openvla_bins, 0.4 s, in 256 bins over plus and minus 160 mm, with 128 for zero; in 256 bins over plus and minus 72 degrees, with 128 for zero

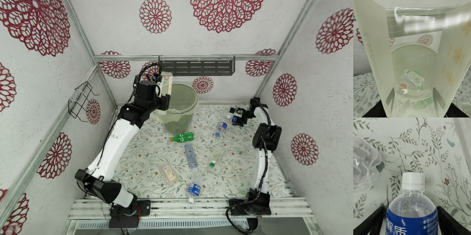R 442 11 1107, -39 25 89, 32 -87 38, 83. L -65 -101 709, 32 -38 87, 94 23 -25, 58. Camera 892, -1 -64 -77

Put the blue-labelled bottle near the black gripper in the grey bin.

128 129 128 128 128 128 224 142 113 168 150 134 126 48
